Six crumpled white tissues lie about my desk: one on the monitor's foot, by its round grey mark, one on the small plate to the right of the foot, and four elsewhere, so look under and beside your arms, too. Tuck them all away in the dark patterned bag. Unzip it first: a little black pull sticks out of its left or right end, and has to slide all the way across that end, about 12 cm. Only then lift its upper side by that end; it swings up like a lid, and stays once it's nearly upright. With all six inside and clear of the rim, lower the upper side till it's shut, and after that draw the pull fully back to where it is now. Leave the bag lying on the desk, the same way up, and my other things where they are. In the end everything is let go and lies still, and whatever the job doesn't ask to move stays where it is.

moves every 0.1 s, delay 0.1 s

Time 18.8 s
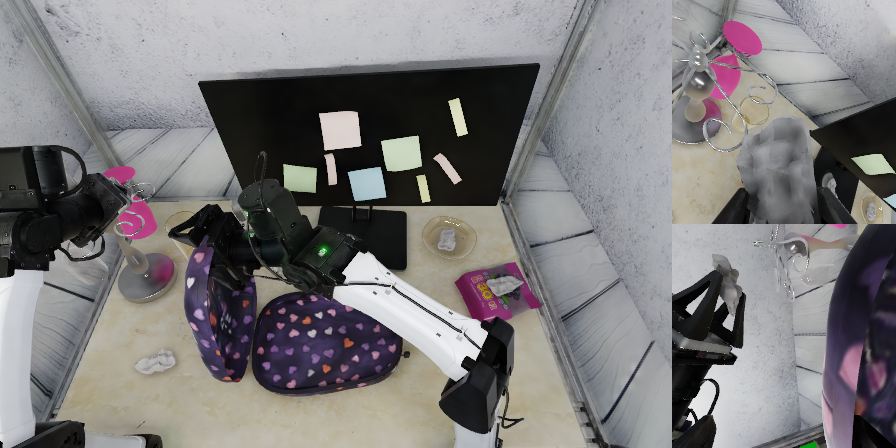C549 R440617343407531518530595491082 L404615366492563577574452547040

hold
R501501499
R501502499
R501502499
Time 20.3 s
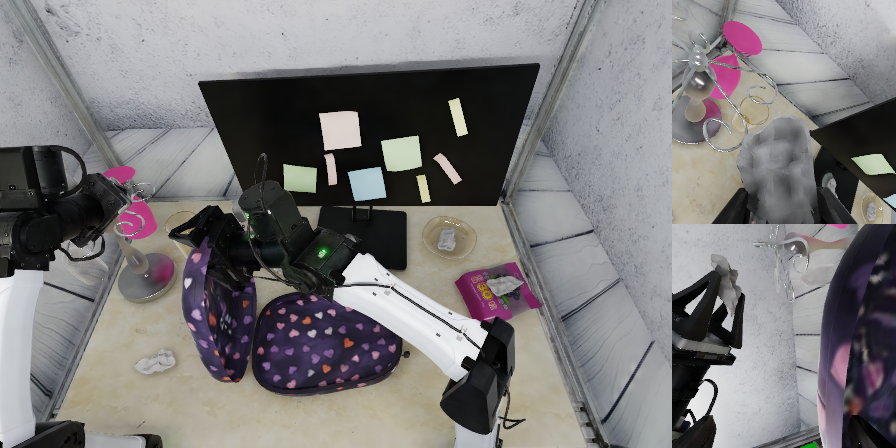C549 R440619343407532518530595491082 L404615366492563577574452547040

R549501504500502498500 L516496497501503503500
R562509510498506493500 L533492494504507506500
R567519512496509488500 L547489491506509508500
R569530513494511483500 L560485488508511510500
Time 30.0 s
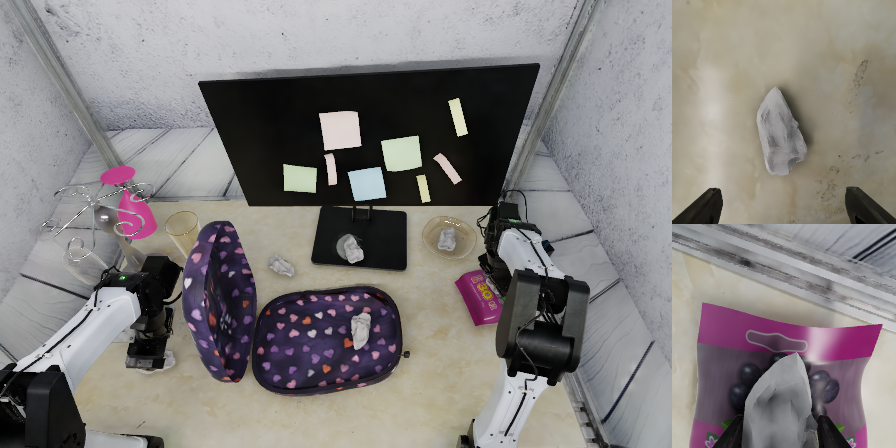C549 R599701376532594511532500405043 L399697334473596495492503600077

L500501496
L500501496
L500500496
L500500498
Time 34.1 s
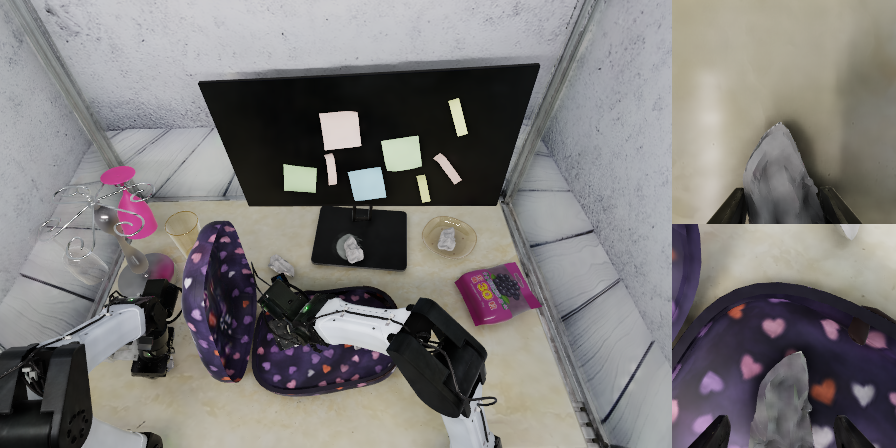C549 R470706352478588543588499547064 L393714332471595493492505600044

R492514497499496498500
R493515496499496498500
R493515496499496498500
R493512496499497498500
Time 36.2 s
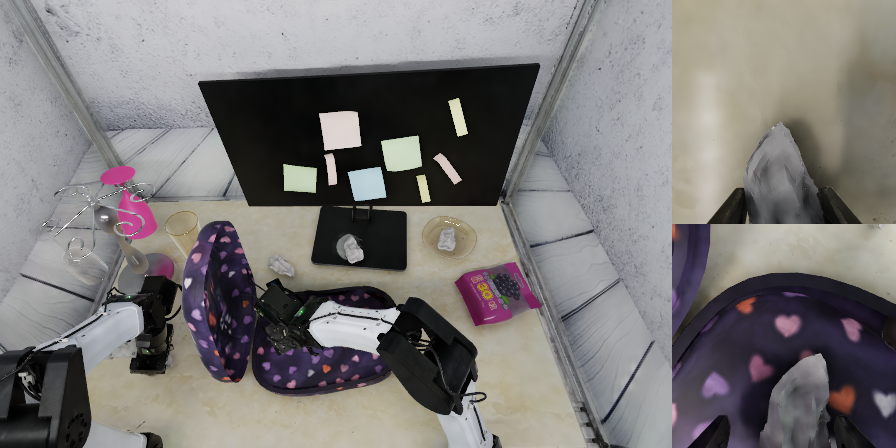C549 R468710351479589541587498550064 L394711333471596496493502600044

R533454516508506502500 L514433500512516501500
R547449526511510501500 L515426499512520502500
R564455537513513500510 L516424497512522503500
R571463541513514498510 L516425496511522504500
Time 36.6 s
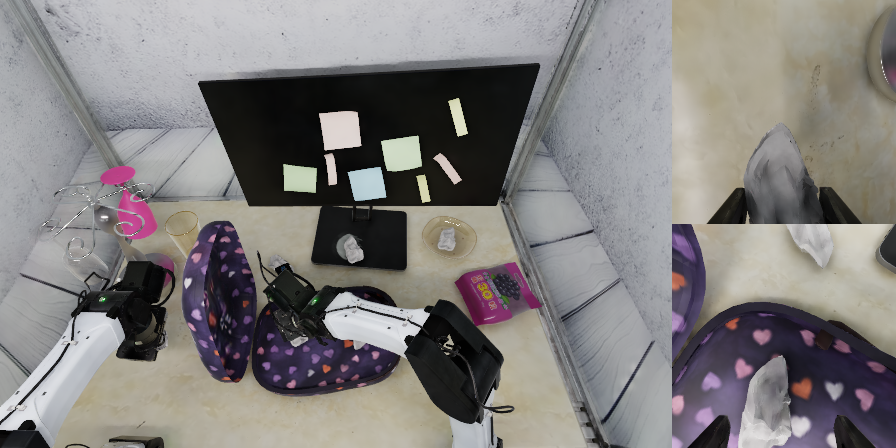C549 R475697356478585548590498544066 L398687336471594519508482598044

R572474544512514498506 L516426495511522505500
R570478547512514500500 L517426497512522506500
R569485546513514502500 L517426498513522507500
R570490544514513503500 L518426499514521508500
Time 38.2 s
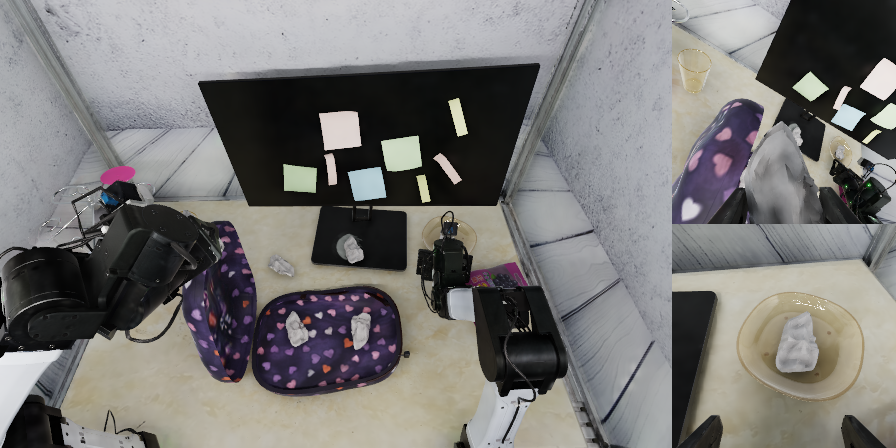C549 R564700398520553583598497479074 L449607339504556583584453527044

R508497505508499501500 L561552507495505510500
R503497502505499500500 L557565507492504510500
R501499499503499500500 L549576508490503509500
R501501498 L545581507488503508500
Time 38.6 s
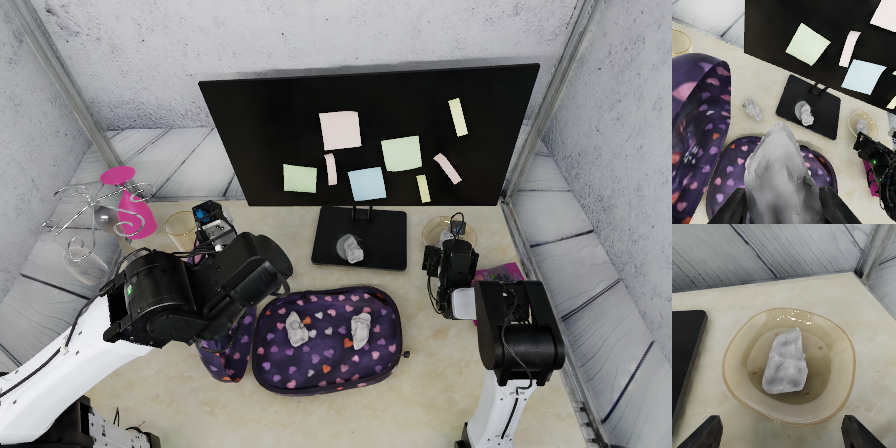C549 R568699402520546586597500477074 L468625339500563578594472522043

R501502497 L540585506486503506500
R501502497 L538587505485503504500
R501503497 L536591504485503504500
R501502498 L536593503485503503500
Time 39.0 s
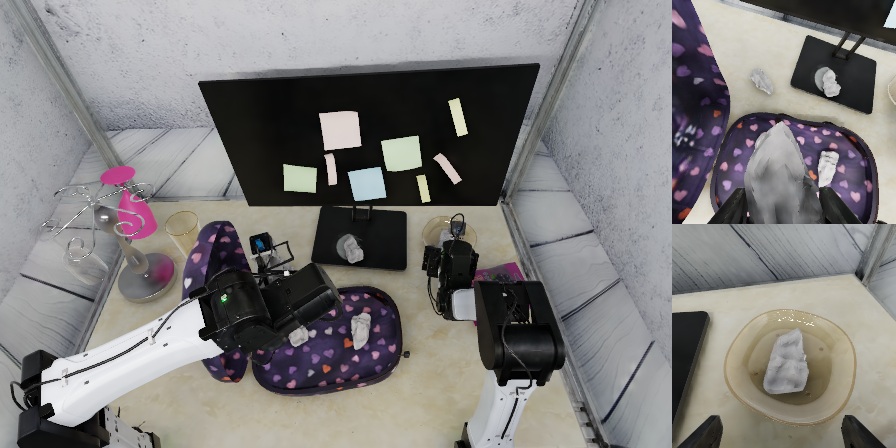C549 R568699401520546587597501478074 L477651340492573568597489523043

L535593503486504503500
L533594504486504502500
L531591505486504502500
L529588505487504502500
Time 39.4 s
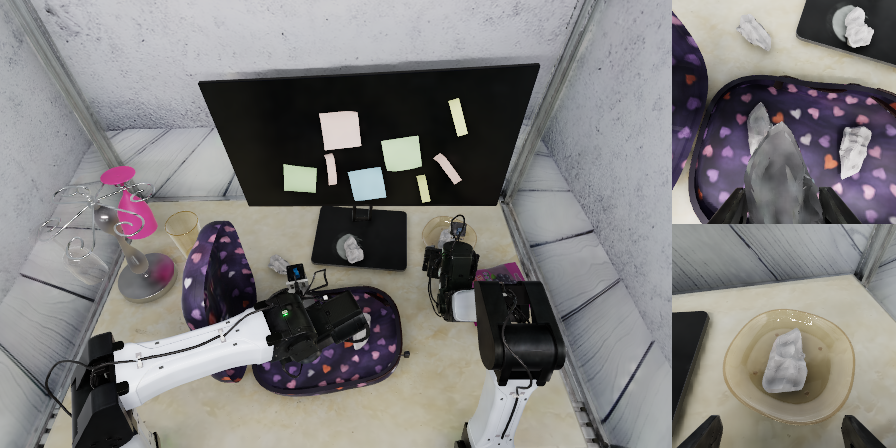C549 R568699401520545587597501478074 L484679340487581557598501521043

L525577504489504501500
L519568503490504501500
L513551502493503499500
L509539502495502499500
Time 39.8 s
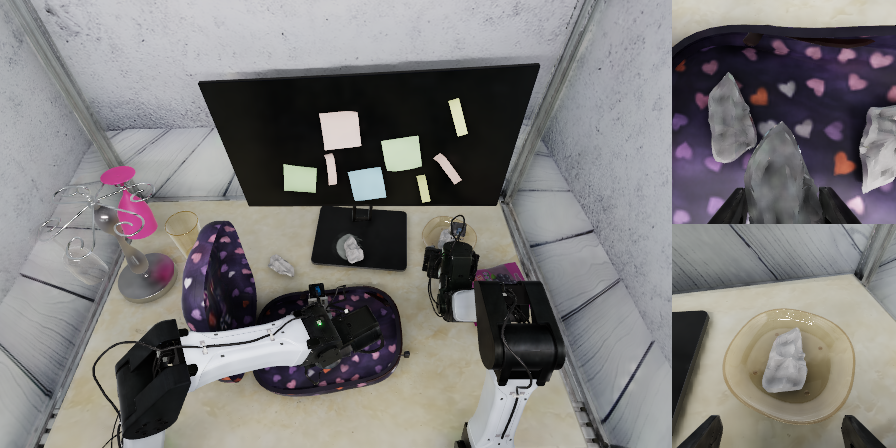C549 R568700401520545587597501478074 L489700341485586549598507517043

L505528501497501499520
L504523500497501499520
L501520499497501500512
L499519498497501501500
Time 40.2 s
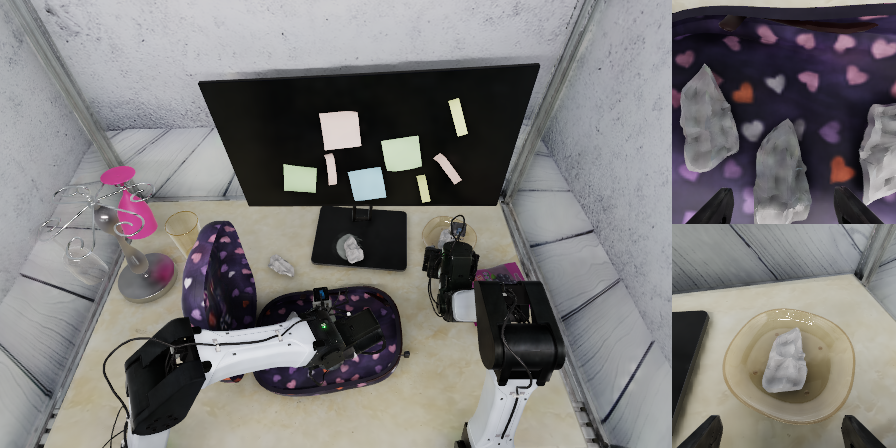C549 R568700401520545587597501478074 L491704342487586549598505517062

L499518498497500501500
L498518498497500501500
L498517498497500501500
L498517498497500502500
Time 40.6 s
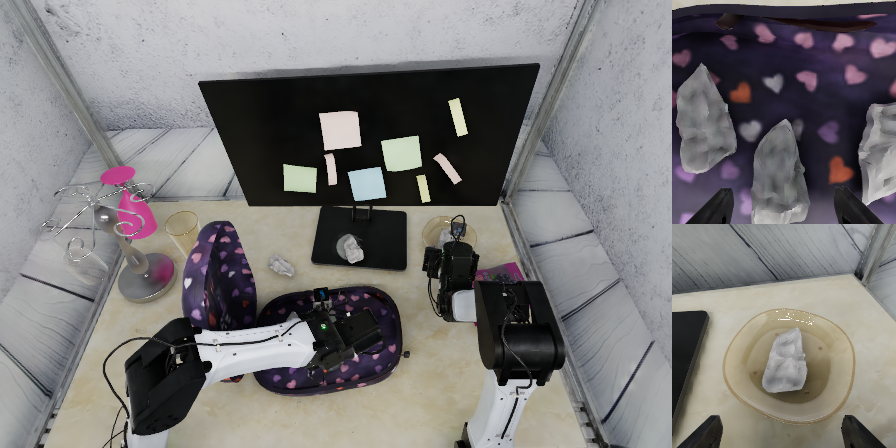C549 R568700401520545587597501478074 L491704342488586549599505516062

L498515499497500502500
L499510499
L500504500
hold
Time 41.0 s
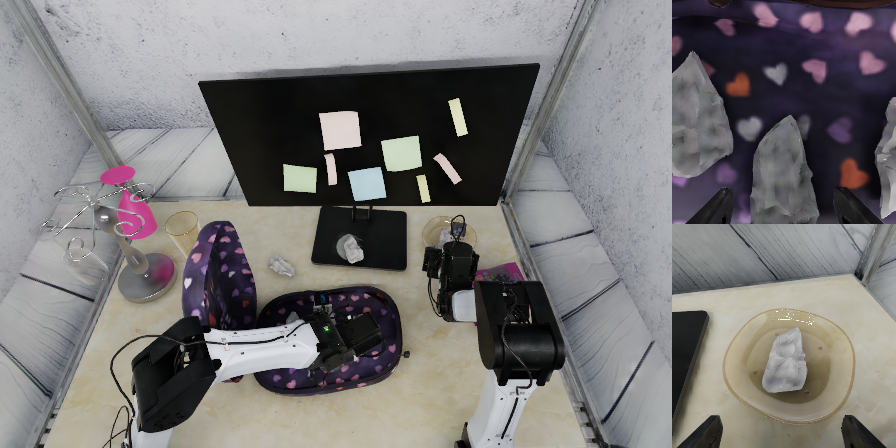C549 R568700401520545587597501478074 L491709341486588546598507516062

hold
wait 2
R503503509501497500500 L500491498
R506505518502495501500 L500483496
R508505529503493501500 L498462494502500498500
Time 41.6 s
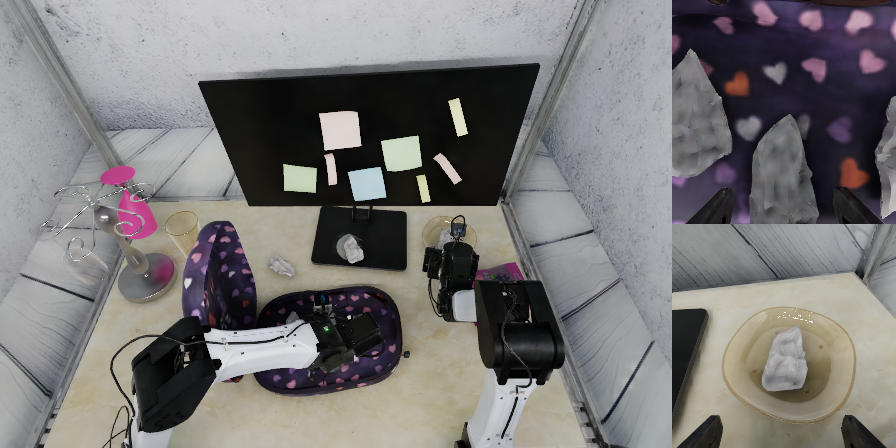C549 R569702401519547586598500478074 L491709341486588546598507516062

R507496537506491501500 L497442493504500495500
R502493537506492502500 L493418494508500492500
R499497532503493501500 L490402496510500489500
R497498527500495501500 L486397497511500489500
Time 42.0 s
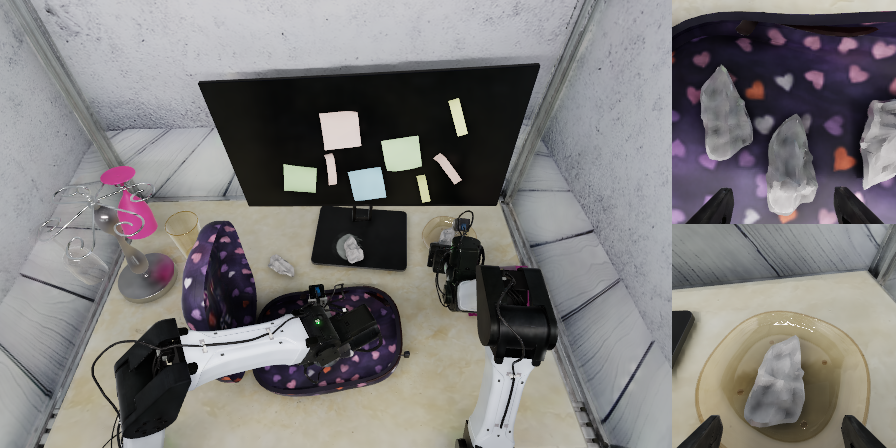C549 R572705410514546588599502483074 L489696340489587547599504516062

R498500524497497501500 L482400497511500491500
R499504519493498501500 L478405497511499493495
R500508515490499501500 L476408497511499494495
R499511509490499501500 L473408496511500494494
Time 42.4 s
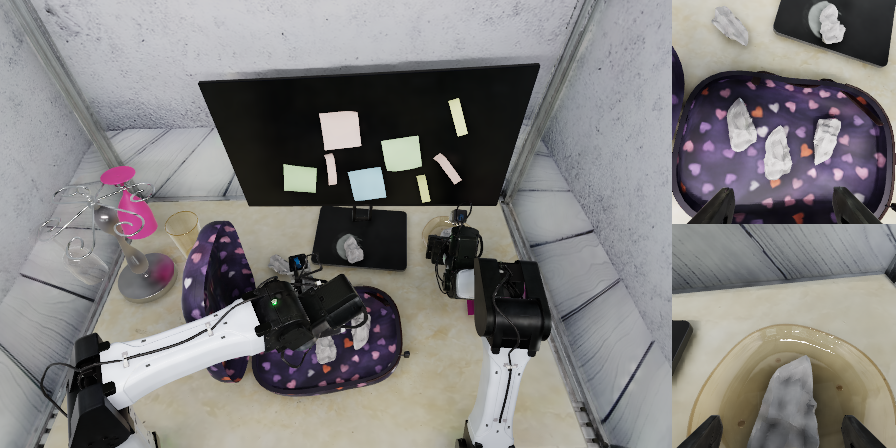C549 R572706416511548587599503486074 L487670340499584555598490516061

R499513505490499501500 L470407496511500494494
R499513502493499501500 L467407496512501492494
R499511502496499500500 L464409497513501492494
R499506503498499500495 L456414498513501491494
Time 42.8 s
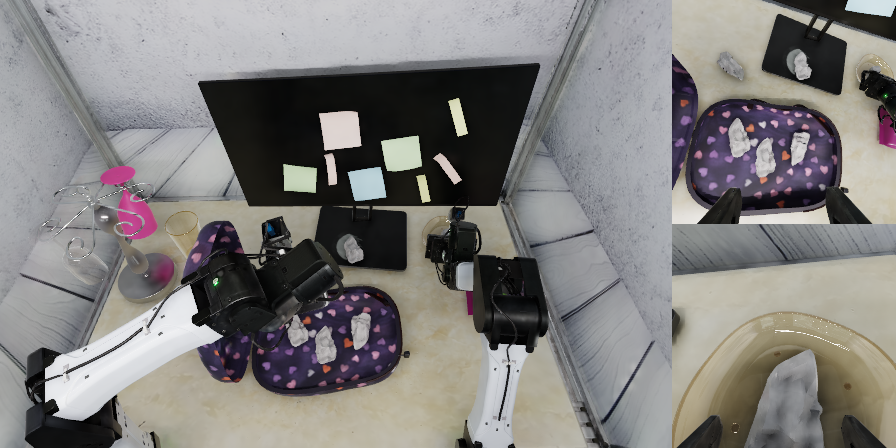C549 R572710418510556582599502486074 L483639340510576564596477513051

R499506502498499500495 L451417499513502490494
R499505502498499500494 L438428499511501489494
R499505501498500500494 L429438497510502487494
R500505501498500500494 L421460494506502486494
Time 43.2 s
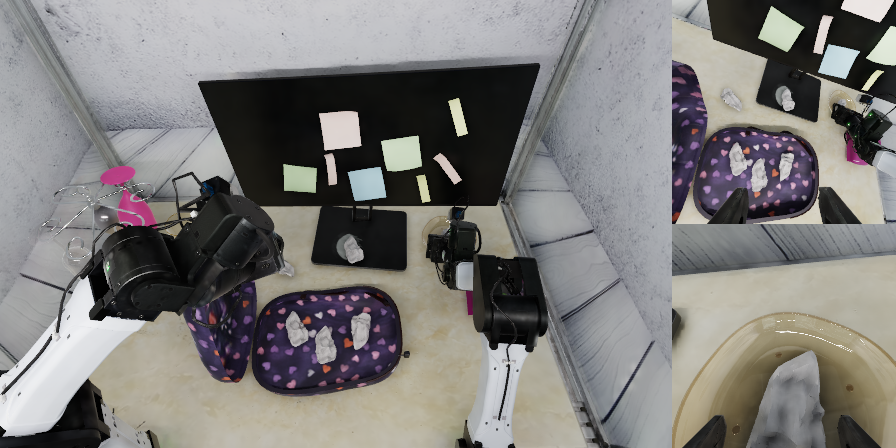C549 R572710418510556582599503486068 L468615342517567572592464512042

R500505501498500500494 L421475492504503485494
R500505501498500500494 L429498492502504484494
R500504500498500500494 L441511495502505482494
R500504499498500500494 L456527496502508480494
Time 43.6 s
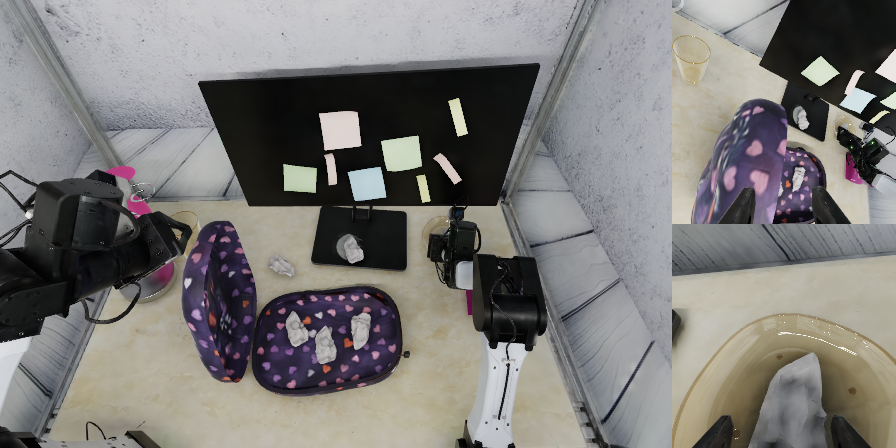C549 R571711419509556582599503487059 L434612342517565574585452523033

R499504498498500500494 L466531498505510478494
R500503498499500500494 L486533499508514479494
R500503498499500500494 L501530500511517482494
R500503498499500500494 L523522501513520487494
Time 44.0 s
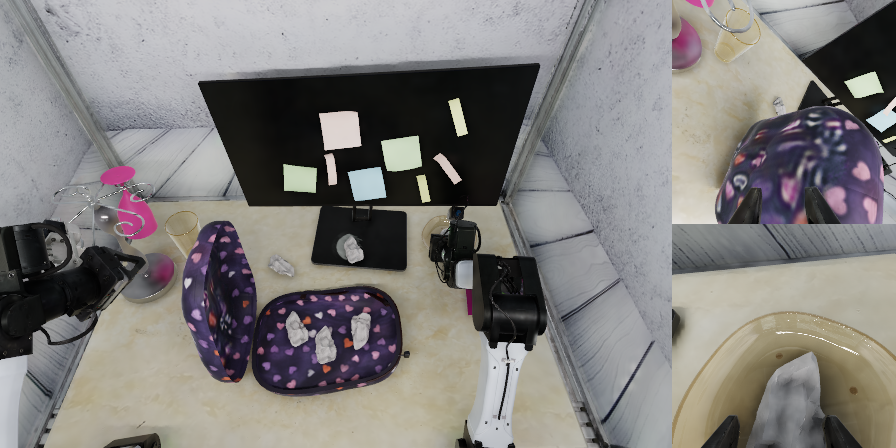C549 R571711419509557582599503487051 L414631340524567570571438535025

R500502499499500500494 L532515502513519491494
R500502499499500500494 L531503503514515495494
R500502499499500500494 L526495503513512497494
R500502499499500500495 L516487504512507498494
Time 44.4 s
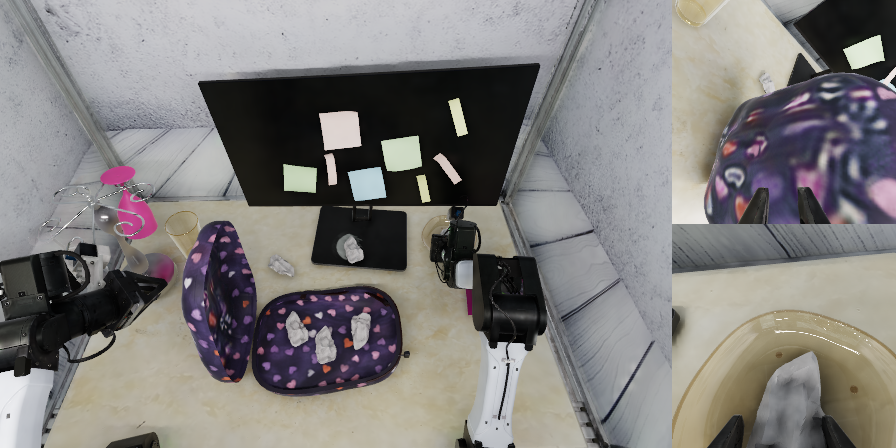C549 R571711419509557582599503487047 L421643340540563567568431524016

R500502499499500500495 L510484503510504499495
R500502499499500500507 L507485502508503499500
L506486501507502499500
L505487501507502499500
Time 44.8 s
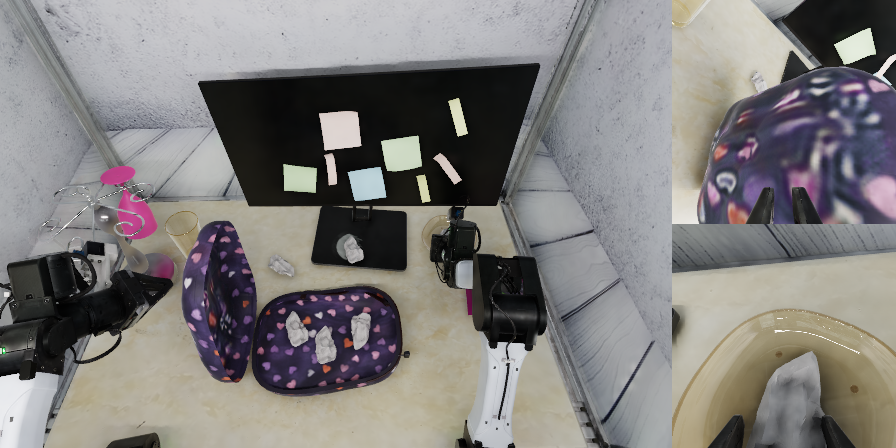C549 R571711419509557581599503487046 L423643340542560567568430520010

L505487501507502499500
L504488500506502499500
L504492500504502499500
L502497500
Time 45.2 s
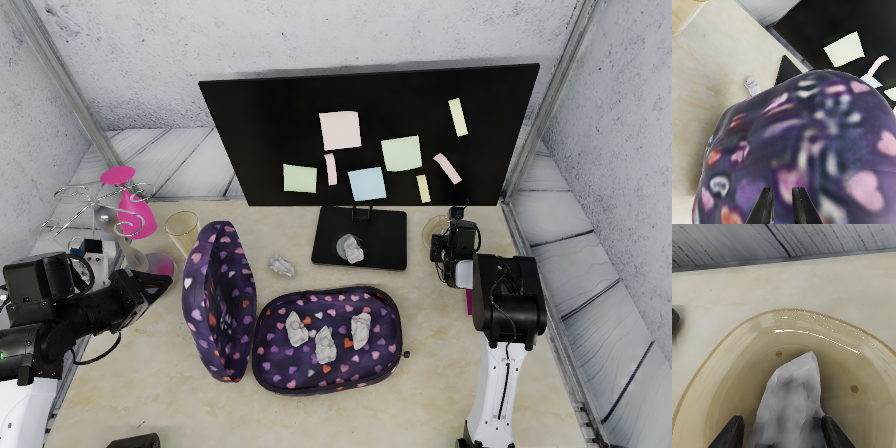C549 R571711419509557581599503487046 L424640341543557570568429516010

hold
hold
hold
hold
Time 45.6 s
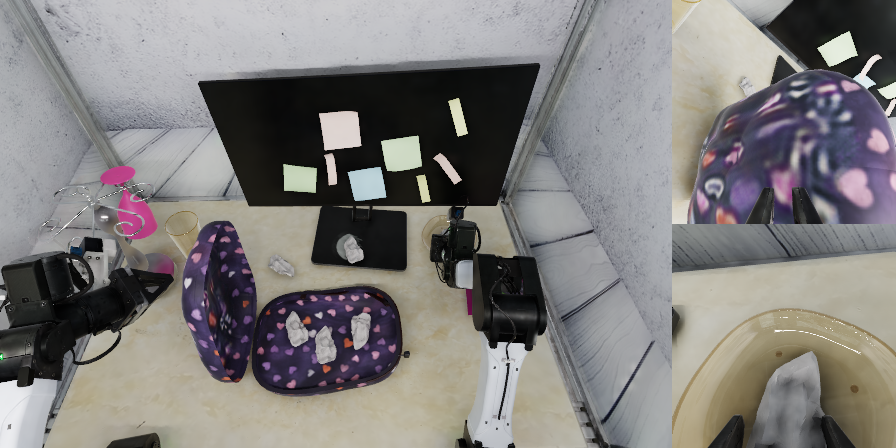C549 R571711419509557581599503487046 L424639341545555570568428514010

hold
R500497499
R500493499
R500491499
R500488499
R500486499
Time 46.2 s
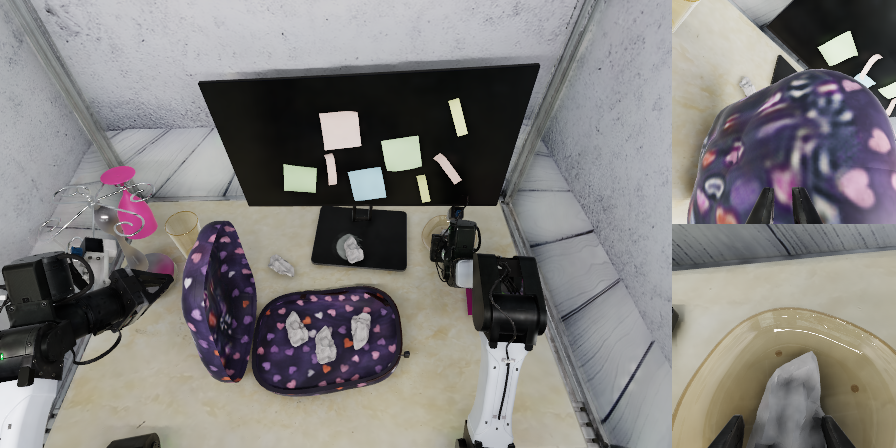C549 R571711419509558581599503487046 L424640341545555570568428514010

R500484499
R500484499
R500484499
R500484500
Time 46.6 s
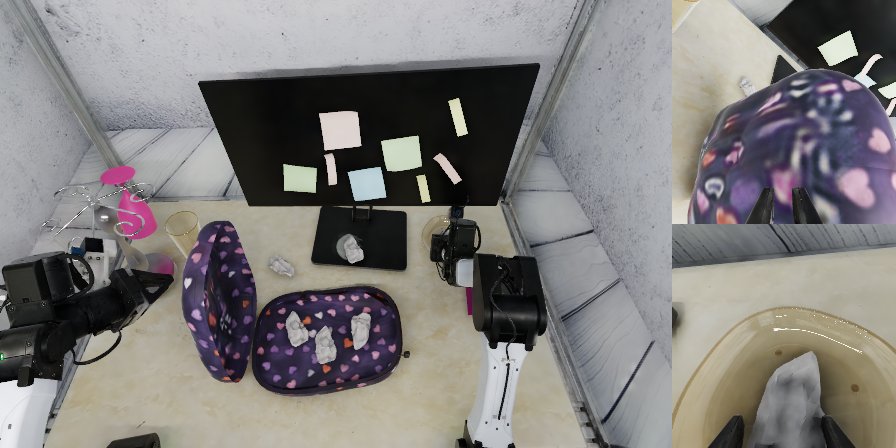C549 R571711418509559580599503487046 L424640341545555570568428514010

R500484500
R500484501503500499500
R500484503504500499500
R500485504505500499500
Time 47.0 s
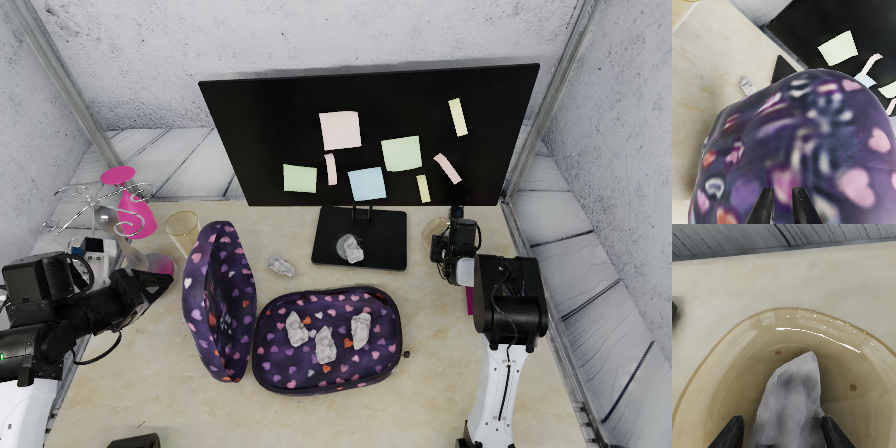C549 R571711417509562578599502487046 L424640341545555570568428513010

R500485505506500500500
R500485506506500500500
R500486507506500500500
R500487507506500500500
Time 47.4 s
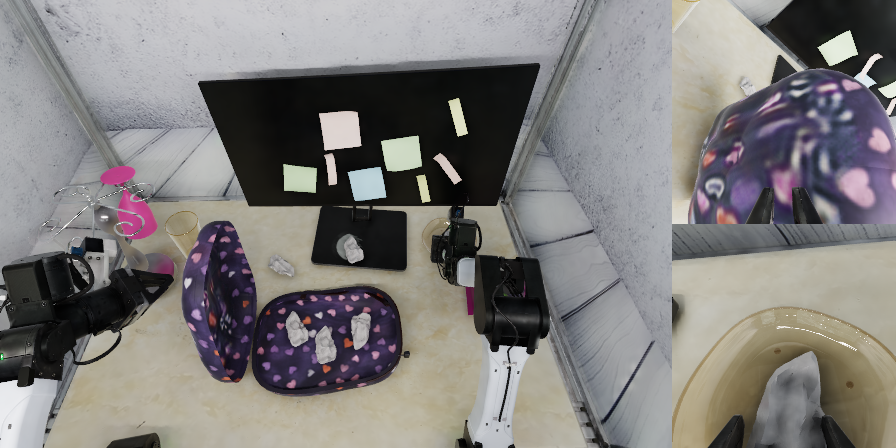C549 R571711417509562578599502487046 L424640341545555570568428513010

R500490506505500500500
R500494504503500500500
R500497502
hold
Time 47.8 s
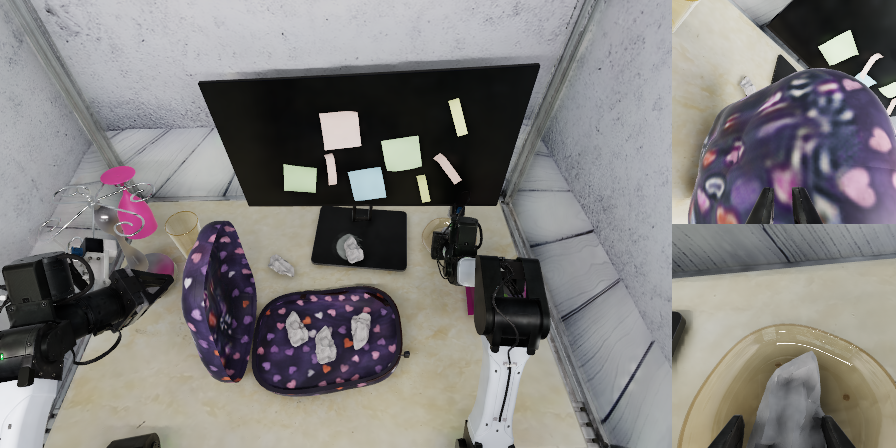C549 R571708418509558581599502487046 L424640341545556570568428514010

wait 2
R499499498501500500500
R499498496
R499497492504500500500
R499496490505500500500
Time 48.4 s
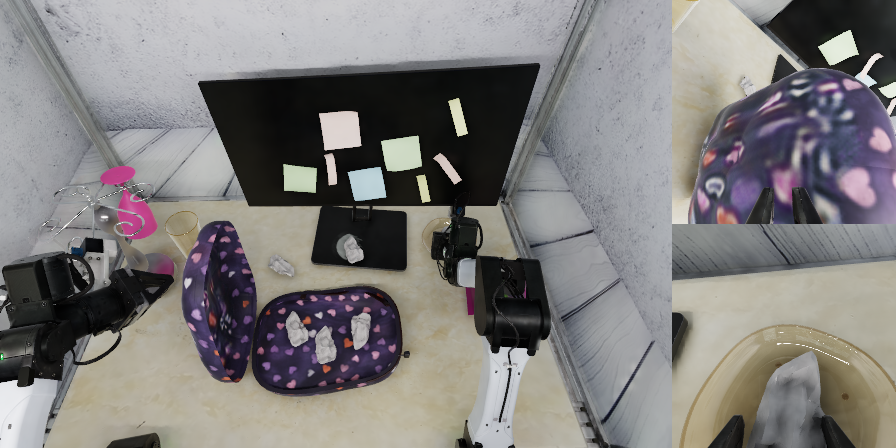C549 R571707417509557582599502487046 L424640341545556570568428514010

R499494487505500500500
R498491487505500500500
R498489486504500500500
R498490485502500500500
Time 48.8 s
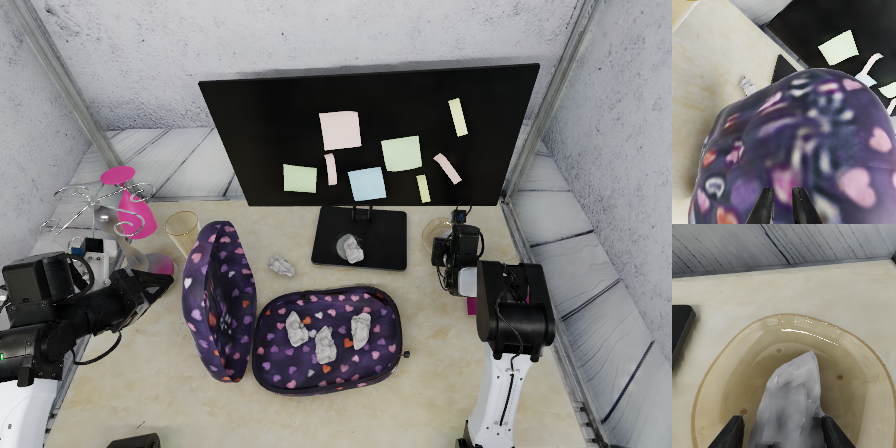C549 R571706413509554583599503487046 L424640341545556570568428514010

R498493482499500500500
R498497478
R493498478498499500500
R489499478498497499500
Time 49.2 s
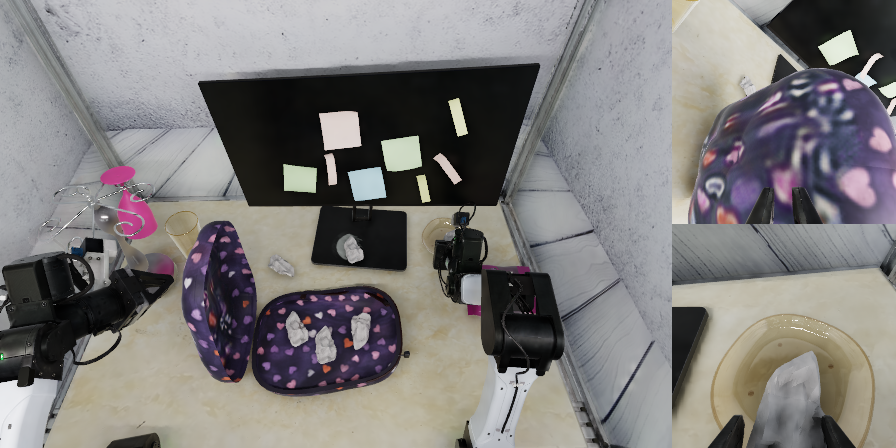C549 R570702407509552585599503487046 L424640341545556570568428514010

R474492477500492498500
R460485475501486497500
R443479474498477495500
R434476476495471495500
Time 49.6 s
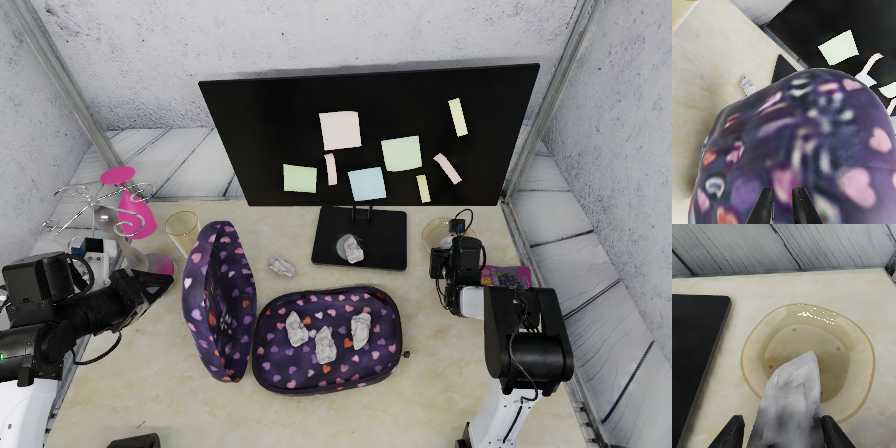C549 R563697399504551586600501494046 L424640341545556570568428514010

R431484476489466494500
R429494474484463494500
R430500472482460493500
R430501469481458493500
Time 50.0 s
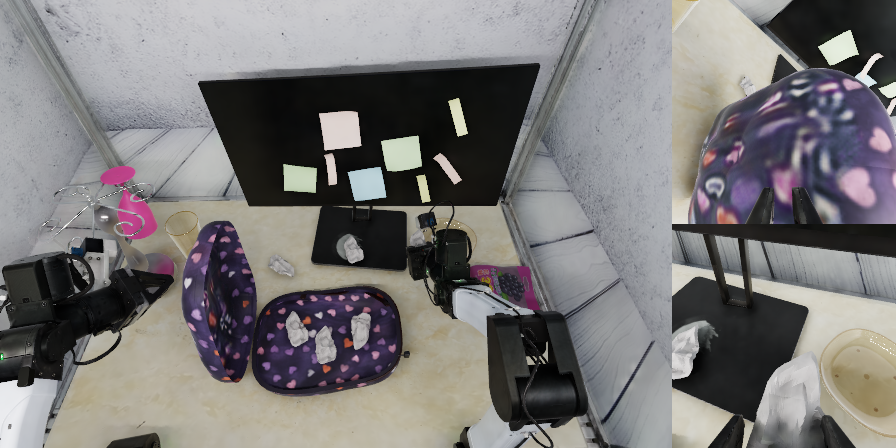C549 R543687393481554582597496525046 L424640341545556570568428514010

R431502462483457493500
R431501457484457494500
R432503450486456494500
R434504447487456494500
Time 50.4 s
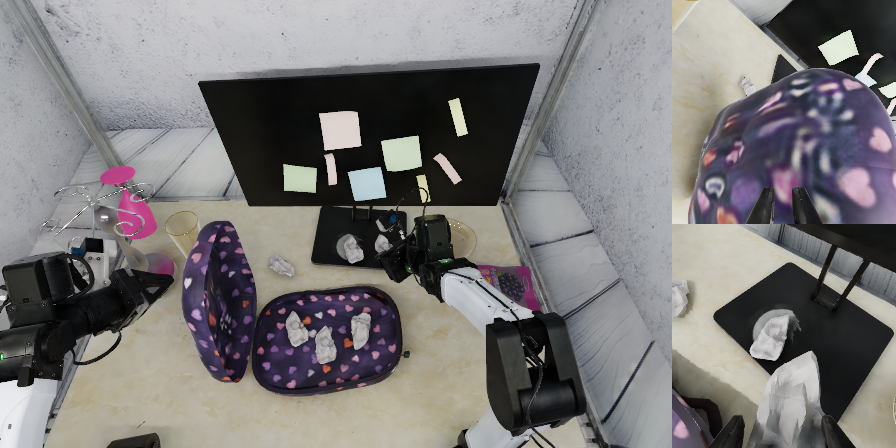C549 R523683385456564563579494562046 L424640341545556570568428514010

R436508443489456495500
R439513441490457495500
R442523439490457494500
R445529438490457494500
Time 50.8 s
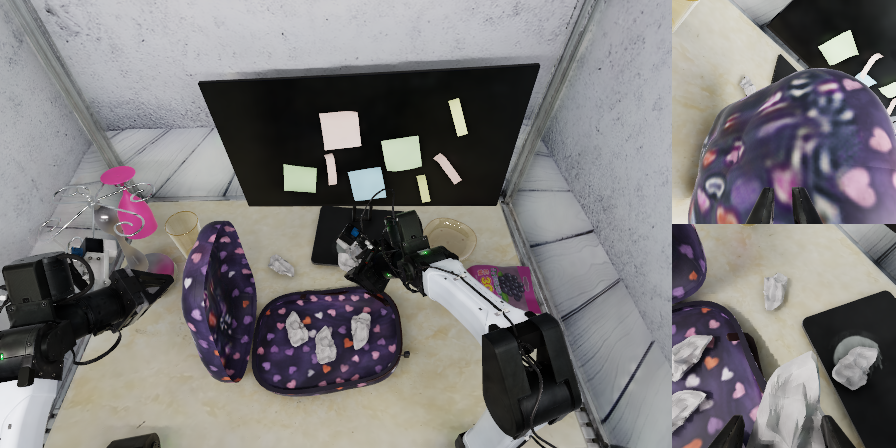C549 R503680370438569538546492588046 L424640341545556570568428514010

R449534437490458494500
R452536436491458494500
R454538436492459495500
R456538436493459496500
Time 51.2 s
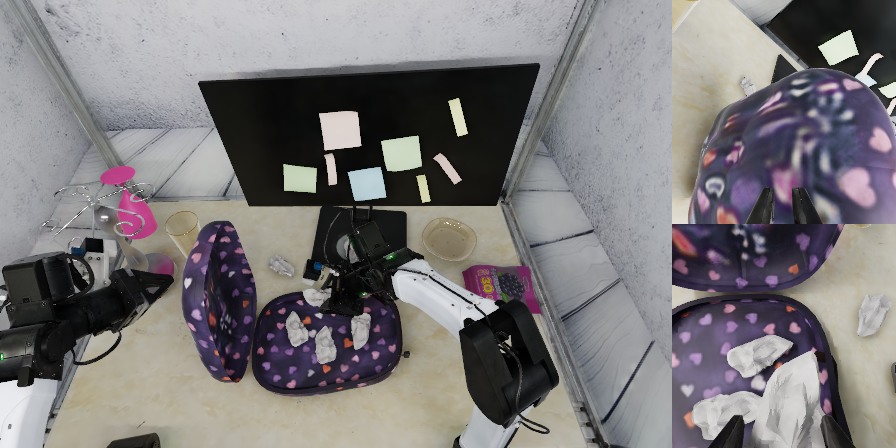C549 R487687352433574509506494600046 L424640341545556570568428514010

R460539438493462497500
R464539441493464497500
R472538451493470497500
R479537459493476497500
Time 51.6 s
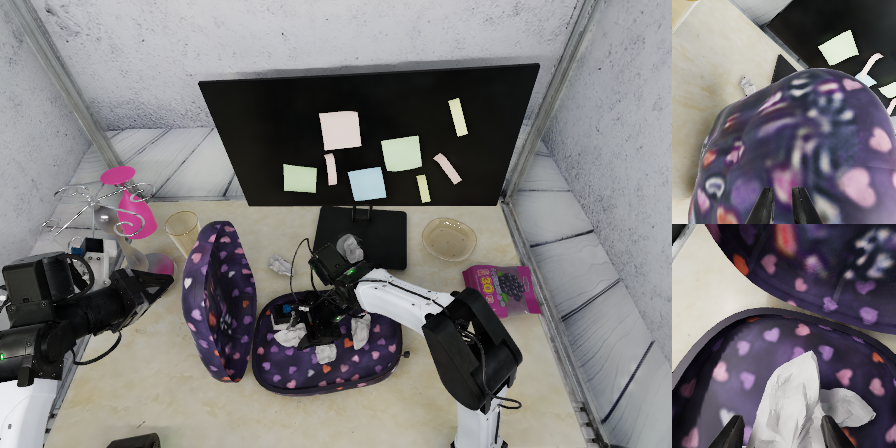C549 R475697336437576484469494595046 L424640341545556570568428514010

R490533472493484498500
R496529480492490498500
R499521487493494499519
R501518488492496499519
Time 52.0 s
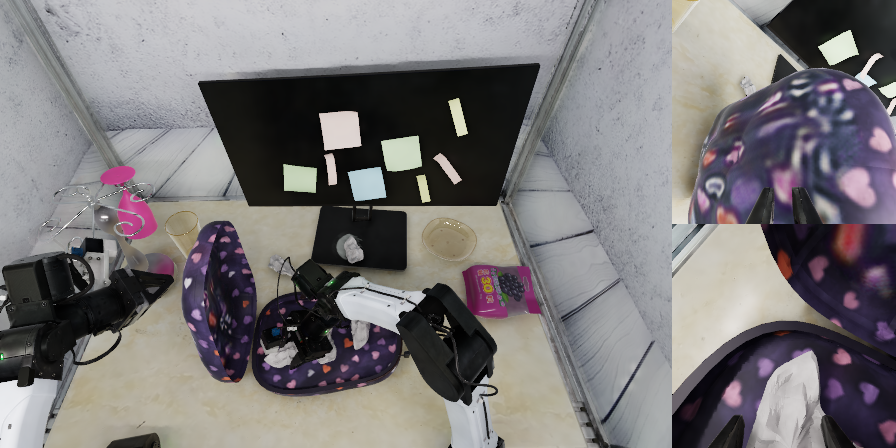C549 R471704330441577475455495589050 L424640341545556570568428514010

R501515488492497498512
R503515486491497497500
R503516486491498497500
R504516486491498497500
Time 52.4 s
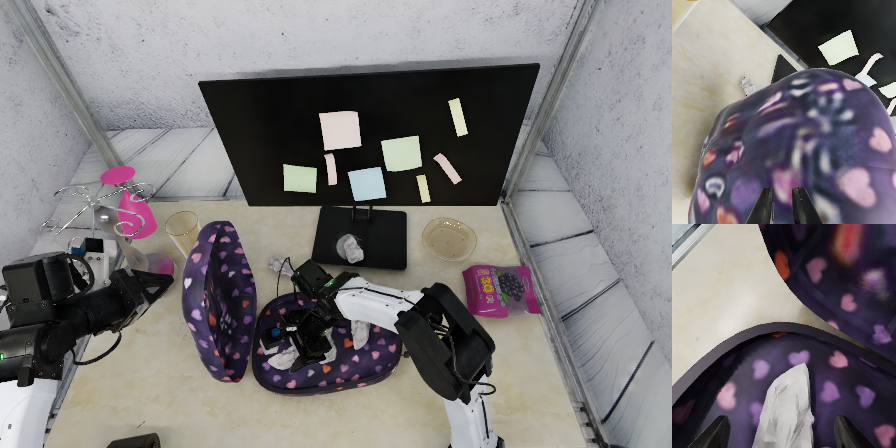C549 R470704330440577476454493589064 L424640341545556570568428514010

R504516486490498497500
R504515486491498496500
R504510489493498497500
R503503492496499498500
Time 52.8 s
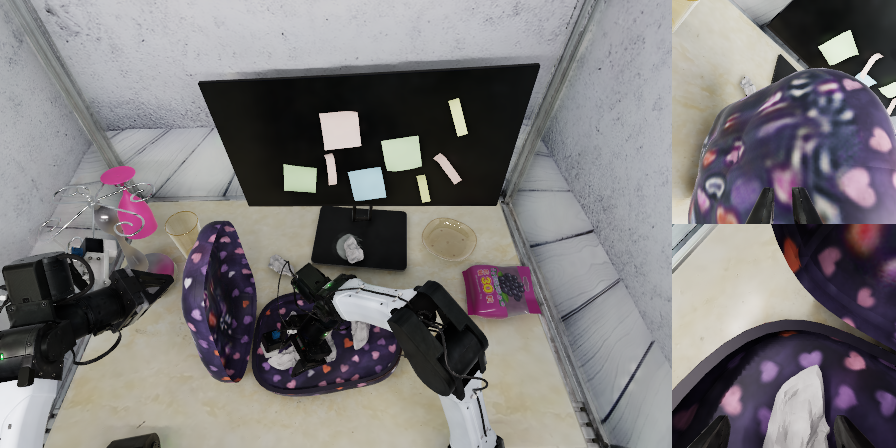C549 R471708328442576471453499588064 L424640341545556570568428514010

R501499496
R501499498
hold
hold
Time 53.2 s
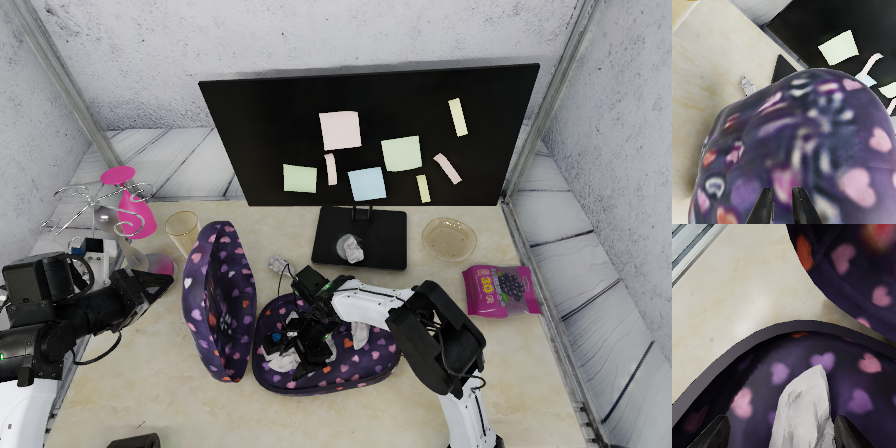C549 R471708327443576468453502588064 L424640341545556570568428514010

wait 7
R502491503
R505483505
R505474516501504500500
R503465527502509500500
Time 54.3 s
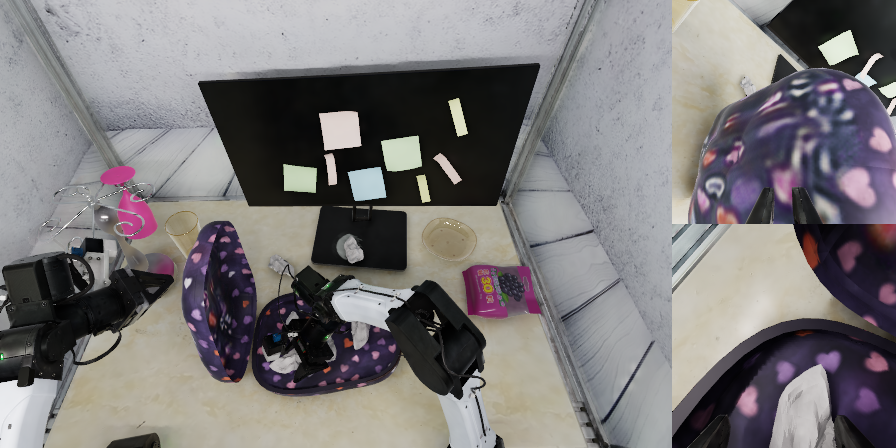C549 R472708326444576467452504588064 L424640341545556570568428514010

R500457547503519499514
R499453559502527496514
R498453567501535494508
R500456570499540492500
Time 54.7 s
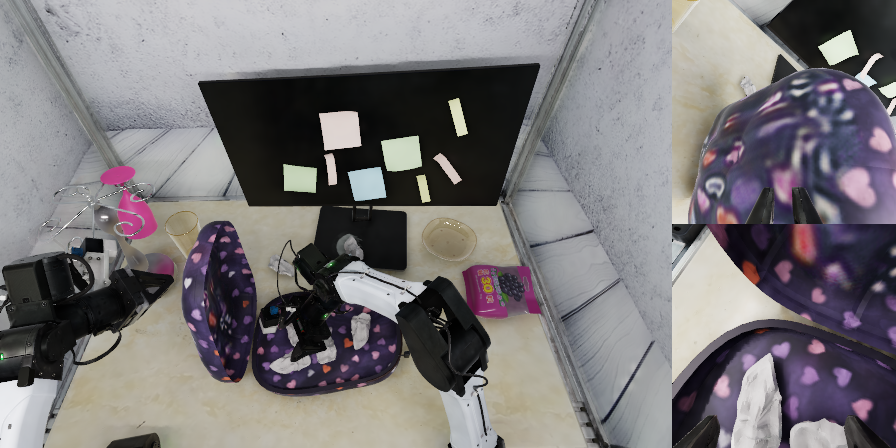C549 R470697338440577477466502594077 L424640341545556570568428514010

R503470571496544492500
R505483573494547492500
R504502576492549492500
R502512578491549492500
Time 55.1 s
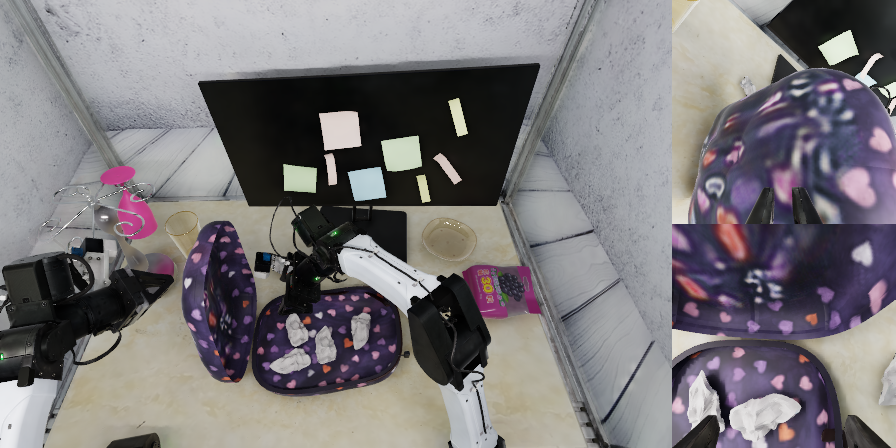C549 R467684356438578498498502600078 L424640341545556570568428514010

R496518577493548492500
R494518574495546492500
R495523561498541491500
R499528549500535491500
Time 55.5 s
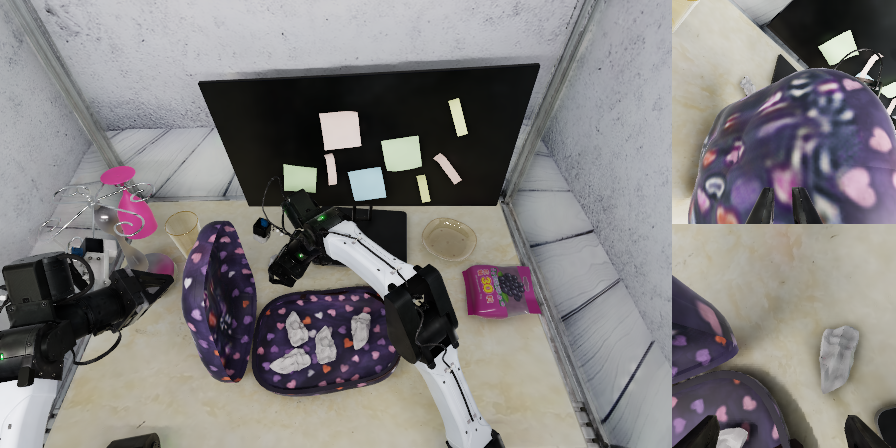C549 R462688381448584519544507589078 L424640341545556570568428514010

R502528532500527491500
R501524522501520492500
R502513516502514495500
R503505513503509497500
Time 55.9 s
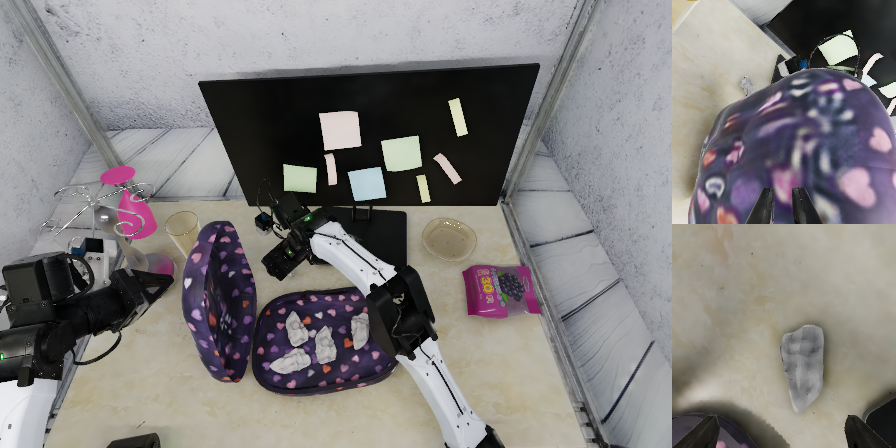C549 R461697389461588527564505577078 L424640341545556570568428514010

R504500512504507499500
R502499512504505499500
R502499511504505500500
R501499511504504500500
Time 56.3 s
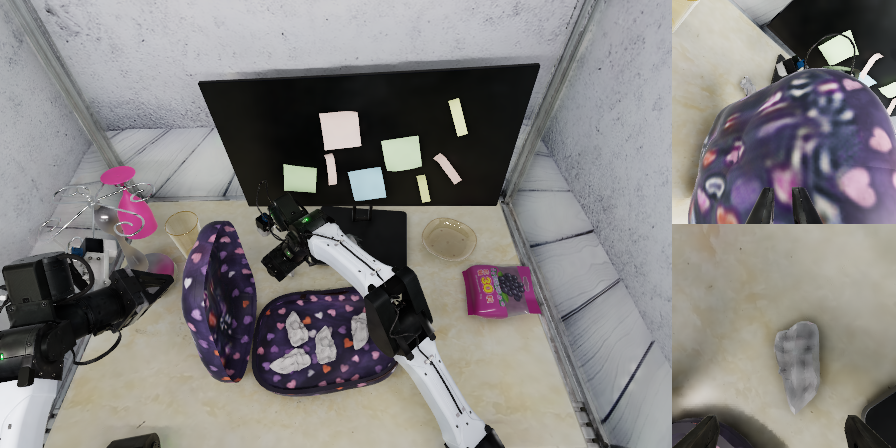C549 R462698389463589528566504575078 L424640341545556570568428514010

R500499510503503500500
R500500508502502500500
R499500506
R500501503
